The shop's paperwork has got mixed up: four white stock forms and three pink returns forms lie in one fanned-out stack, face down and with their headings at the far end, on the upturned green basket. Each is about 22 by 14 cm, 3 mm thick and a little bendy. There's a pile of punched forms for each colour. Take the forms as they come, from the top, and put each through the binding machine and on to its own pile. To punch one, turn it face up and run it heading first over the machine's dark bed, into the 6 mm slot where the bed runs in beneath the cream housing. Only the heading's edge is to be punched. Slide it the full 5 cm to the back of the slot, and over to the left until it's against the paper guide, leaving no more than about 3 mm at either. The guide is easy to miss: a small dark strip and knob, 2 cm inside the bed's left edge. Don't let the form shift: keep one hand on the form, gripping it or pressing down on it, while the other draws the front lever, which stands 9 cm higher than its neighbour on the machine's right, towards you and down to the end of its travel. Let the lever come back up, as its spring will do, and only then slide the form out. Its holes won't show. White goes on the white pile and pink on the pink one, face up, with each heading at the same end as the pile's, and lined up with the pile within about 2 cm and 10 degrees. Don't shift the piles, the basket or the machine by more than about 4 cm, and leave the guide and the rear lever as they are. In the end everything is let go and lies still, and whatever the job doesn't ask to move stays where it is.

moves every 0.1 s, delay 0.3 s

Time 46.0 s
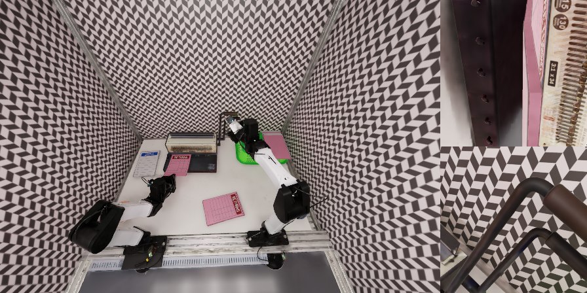C549 R508632410458529586567447551055 L423695367513538592499408538003

R497500525516485464500
R498502511509490478500
R499501505505494488500
R500501502502497495500
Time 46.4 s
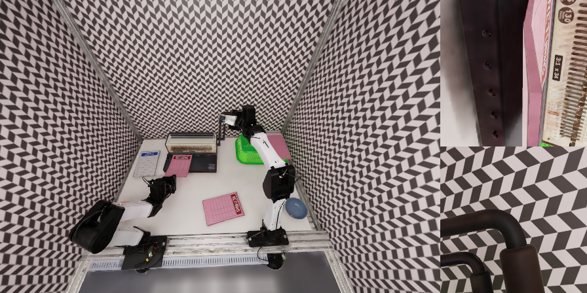C549 R507629427456531584516410541055 L424695366515538591500408539003

R501501503
R501500503
R500499504
R501499504
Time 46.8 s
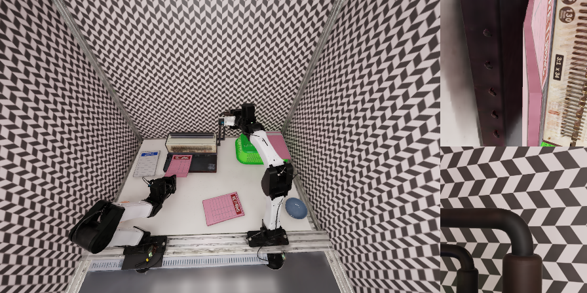C549 R506630428455533583499407537055 L424695366515538591500408539003

R500500503
hold
hold
hold
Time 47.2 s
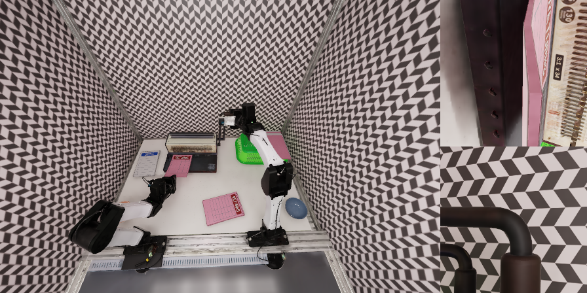C549 R507630429454533583499407536055 L424695366515538591500408539003

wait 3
R500500503 L499501501
R500501505 L497502502
R500503511 L494503505
R500504516 L490505507500499500499
R501506522 L487506511
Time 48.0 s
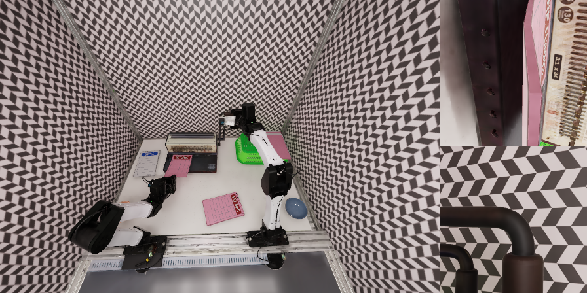C549 R507630429454533583499407537055 L424695366515538591500408539003

R501508524 L487506514500498501499
R501508521 L489503518
R501508516 L492500522
R500505508 L495496527
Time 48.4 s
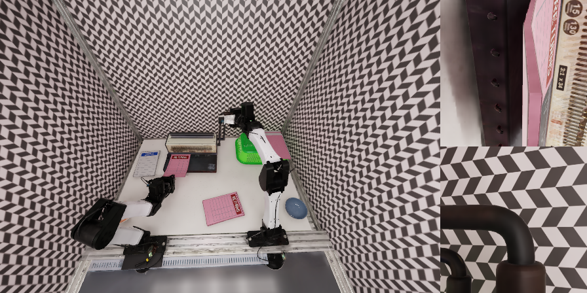C549 R507632436454532583500407536055 L420698368513541590499409541003

R500503503 L496496529503499500499
L497496528
R500502499 L497497527502498500499
R501504499 L497500523
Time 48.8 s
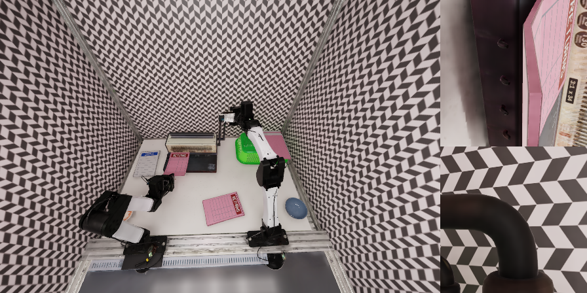C549 R507634441454531583500406535055 L419700372514542590500409542003

R501504499 L497502521500499500499
R501504499499499499466 L497503518
R500503500499500499466 L497502517
R500502500500500499482 L497503513
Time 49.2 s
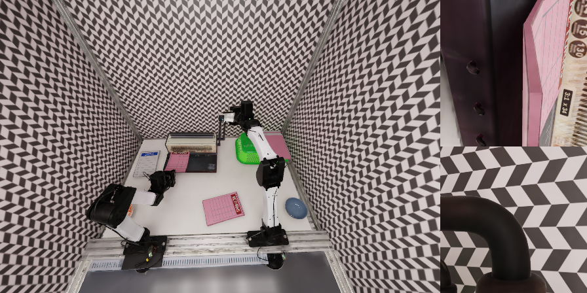C549 R507633441454531583500406535055 L419701379514541590499409542003

L497503511
L497502508
L497500508
L496499507
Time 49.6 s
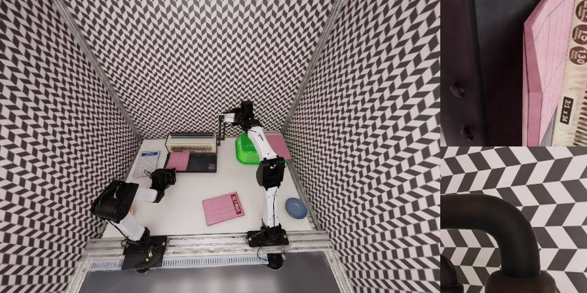C549 R507634441454532583501407537024 L419701382514542590499409542003

L496499507
L497500507
L497500507
L497499506
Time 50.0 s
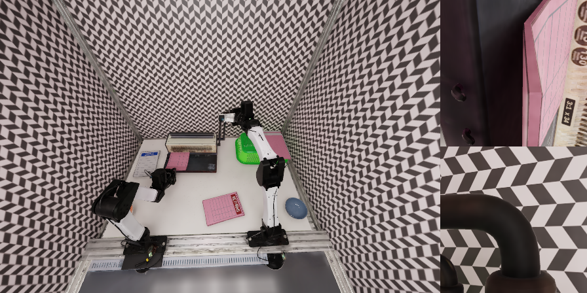C549 R507634441454532583501407537024 L419702382514542590499410543003

L497498504
L497496504
L497496504
L497496504
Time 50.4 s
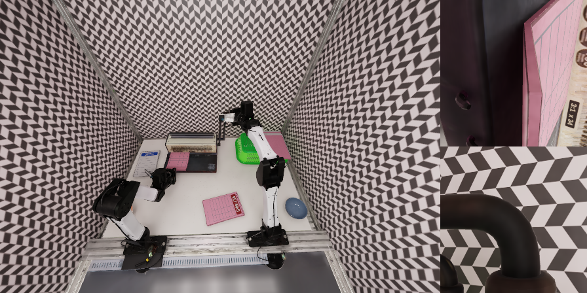C549 R507634441454532583501407537024 L419703383514543589500410543003

L498495504
L498494504
L498494503
L498494504
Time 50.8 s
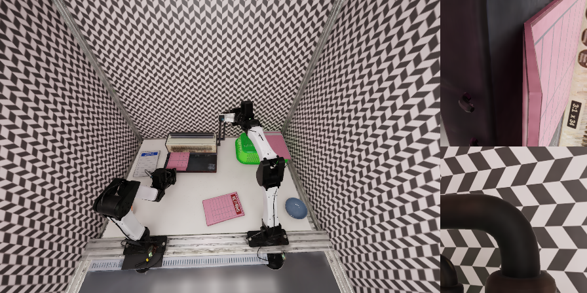C549 R507634441454532583501407537024 L419703383515543589500410544003

R500501493499499499500 L498494504
R500501485 L498494503
R500505462494499499500 L498494504
R501508439489500499500 L498494503
R502518416483500499500 L498494503
R502528403478501500500 L498494503
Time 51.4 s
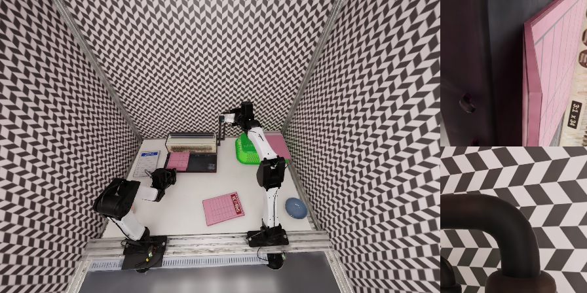C549 R507634440453530583501406534024 L419703383515543589500410544003

R501542401477502500500 L498494503
R500554404477503500500 L498494503
R500567411480503500510 L498494503
R500578417482503500510 L498494503
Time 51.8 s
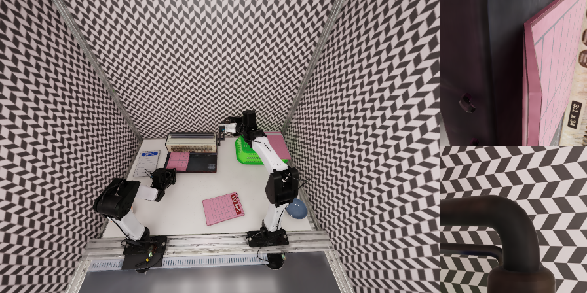C549 R507637412452538579499410543025 L419703383515543589500410544003

R500587430486503501507 L498495503
R499591440489504502500 L498494503
R499592455492504502500 L498494503
R500589464494504502500 L498494503
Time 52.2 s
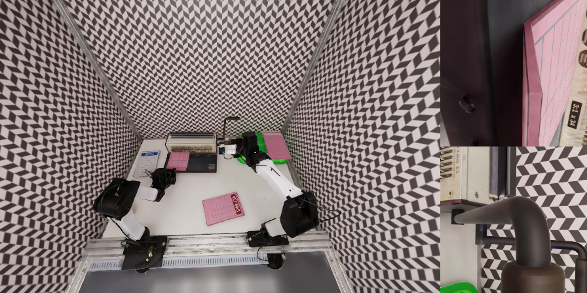C549 R506652389453543577497412548034 L419703383515543589500410544003

R501579476496505502500 L498494503
R501570483498505503500 L498494503
R501561491498505503500 L498494503
R502555493497504504500 L498494503
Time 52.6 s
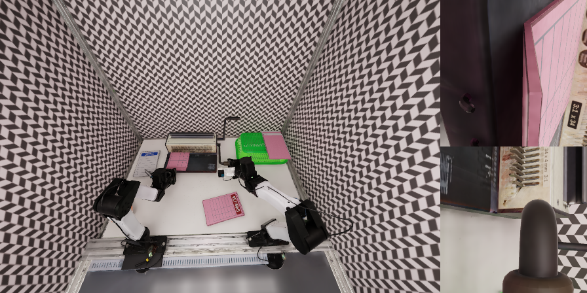C549 R505680373452542577495411546035 L419703383515543589500410544003

R502546495497504504500 L498494503
R502540496496504503500 L498494503
R502536495495504503500 L498494503
R502535495494503502500 L498494503
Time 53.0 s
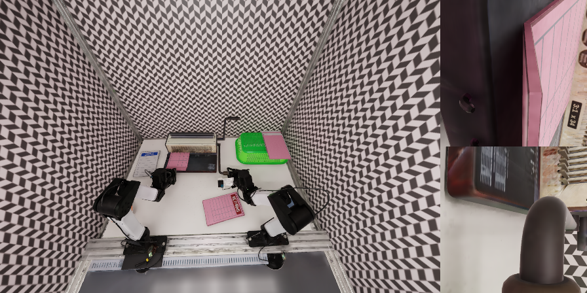C549 R505694372452538579496409542035 L419703383515543589500410544003

R503533493492503501500 L498494503
R503532492490502500500 L498494503
R503528491489502500500 L498495503
R503529490488502499500 L498494503
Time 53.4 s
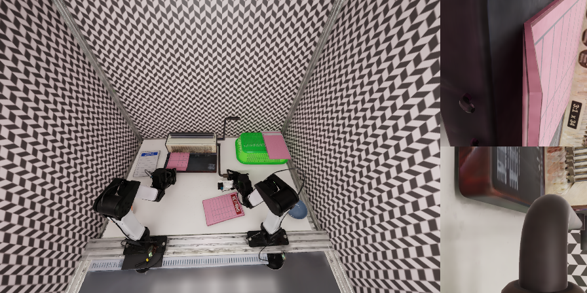C549 R505699373452532582499407536035 L419703383515543589500410544003

R504529490486502499500 L498494503
R504530490486502498500 L498494503
R504530489486502498500 L498494503
R504530489486502498500 L498494503
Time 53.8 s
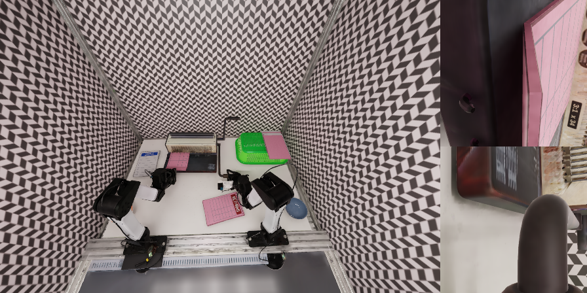C549 R504700373452529583500406534035 L419703383515543589500410544003

R504529490486502499500 L498494503
R504528490487501498500 L498494503
R504526490488500497500 L498494503
R504526490489500496500 L498494503
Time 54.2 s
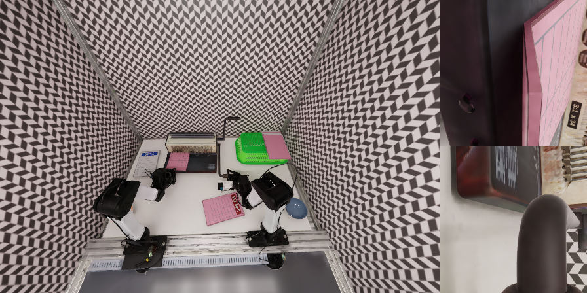C549 R504700373453530583502406534035 L419703383515543589500410544003

R504526490489500496500 L498494503
R504520490488500496511 L498494503
R504513490488500496511 L498494503
R504490491487500496505 L498495503
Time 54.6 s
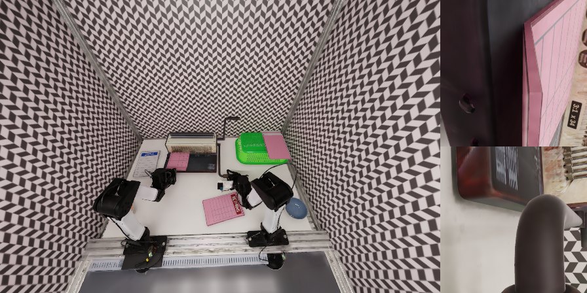C549 R504700373453530583503406535035 L419703383515543589500410544003

R505467494487500497500 L498494503
R505447499484500497500 L498494503
R506441503481499497500 L498494503
R512446508477498496500 L498494503
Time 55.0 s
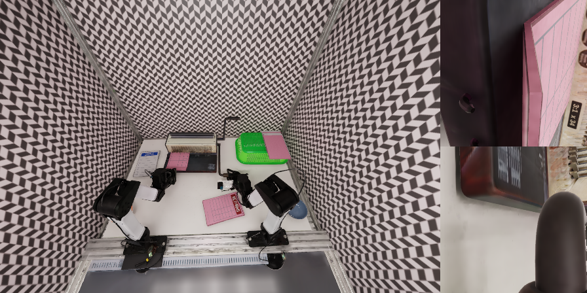C549 R505694373454534582502408539046 L419703383515543589500410544003

R519452510475497496500 L498495503
R535462509478497497500 L498494503
R549467508482498497500 L498494503
R564486498487504496500 L498494503
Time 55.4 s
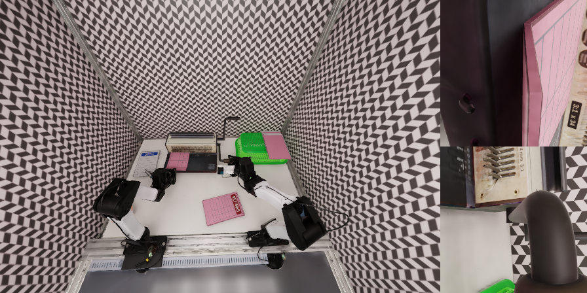C549 R506669380455538581503410544046 L419703383515543589500410544003

R570498489492510494500 L498494503
R574513477499520492485 L498494503
R575508473509528489485 L498494503
R580504474516536486492 L498494503
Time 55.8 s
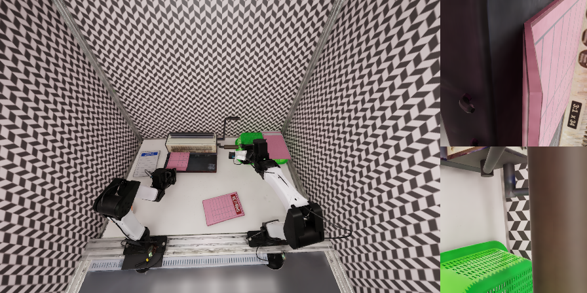C549 R528661386466554577505419559046 L419703383515543589500410544003

R586497482521541483500 L498495503
R586491489523542483500 L498494503
R584486492524542484500 L498495503
R565476497524533487500 L498494503
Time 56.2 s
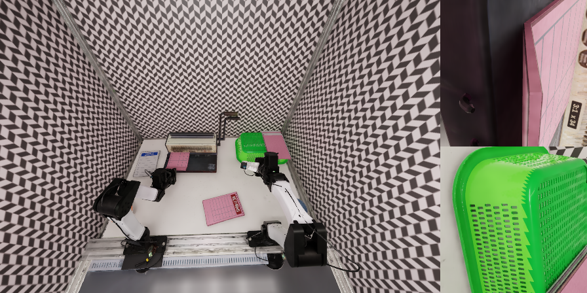C549 R548674374492559580510420559032 L419703383515543589500410544003

R550468501523526490500 L498494503
R530460506522516494500 L498494503
R518460509519510497500 L498494503
R510464509516506499500 L498494503
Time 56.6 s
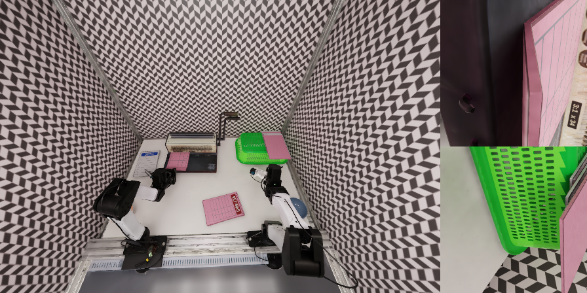C549 R570684368531552580515415550032 L419703383515543589500410544003

R507468508514504500500 L498495503
R506471507513503500500 L498494503
R505471507512502500500 L498494503
R504474506511502500500 L498494503
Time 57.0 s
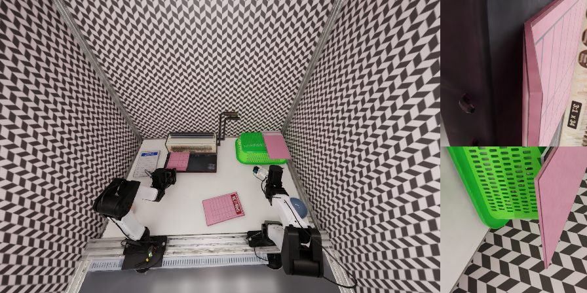C549 R574681368540545580514411543032 L419703383515543589500410544003

R502478505509501500500 L498494503
R501483504507500500500 L498495503
R501489503504500500500 L498494503
R500493502 L498494503
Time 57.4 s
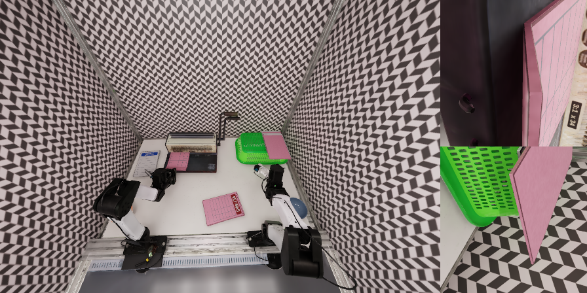C549 R576677369542540582515408537032 L419703383515543589500410544003

R499497502 L498494503
L498494503
L498495503
L498495503
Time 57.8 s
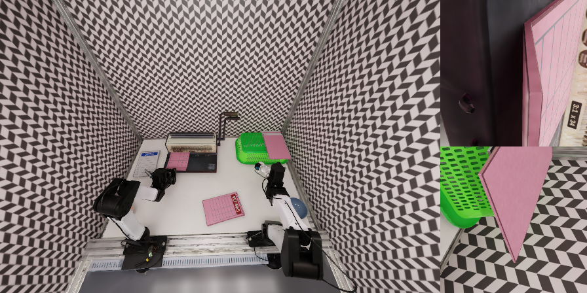C549 R576674370543535583515407532032 L419703383515543589500410544003

L498494503
R500505503501498499505 L499495502
R500509506502497498505 L501494501
R502522514506494494500 L505495497502501500499
R502537520509491491500 L509494493503502500499
R502540526512489489500 L514493483503503500499
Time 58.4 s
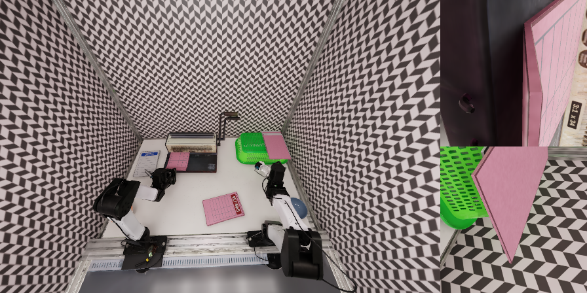C549 R576673370543534584515406530034 L419703383515543589500410544003

R500524532518488488500 L518492474503504499499
R498494537524490489500 L518492460502504499499
R496476536526492491500 L518495451500504499499
R496465532524494493500 L516490447499504499499
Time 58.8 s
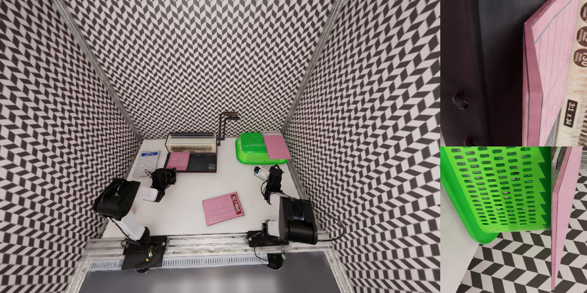C549 R579691376540533586510406532035 L420702382514541590500409541003

R496467529520496495500 L513483448498503500499
R496480519512497496500 L513469454497504500499
R497493513505498497500 L513464457494506501499
R496501507 L519463461490511502499
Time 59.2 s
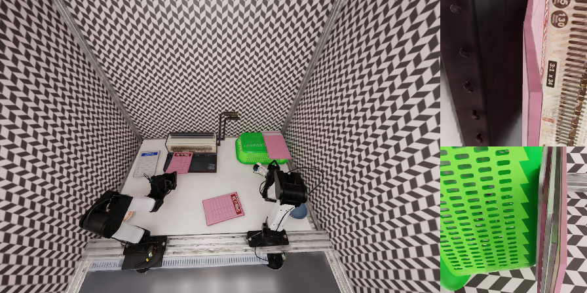C549 R579690387536514592503401514035 L424694371517534592500406535003

R496505504 L526463464487516504499
R496509501498498499500 L541471462487526505499
R495510500497498499500 L553481457487535506499
R495511499497498499500 L568497451489545507499
